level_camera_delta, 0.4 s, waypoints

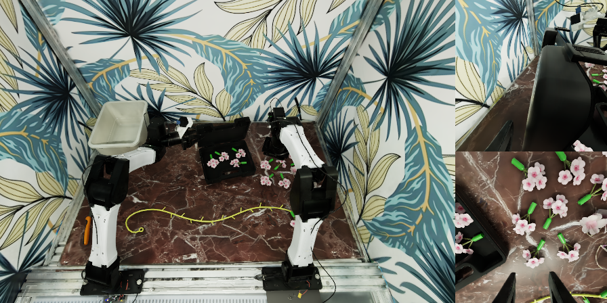R 198 746 534, 4 98 21, 94 3 -33, 35. L -114 719 637, 91 13 39, 38 13 -92, 38. Camera 880, 1 80 60, 100 -1 0

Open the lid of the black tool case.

R525538502488531503489 L491503524470495477499
